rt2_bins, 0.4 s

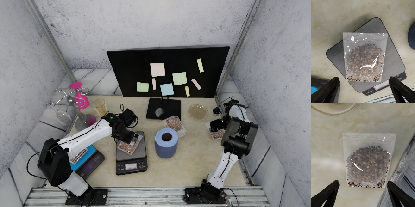R 366 -467 59, 11 6 -99, 22 -97 -4, 86. L 268 113 124, 19 -6 -98, -41 -91 -2, 87. Camera -132 -55 882, 66 0 -75, -1 -100 -1

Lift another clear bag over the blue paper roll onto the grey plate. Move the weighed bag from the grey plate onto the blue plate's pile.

0 128 128 128 127 129 129 1 128 129 128 128 128 129 0
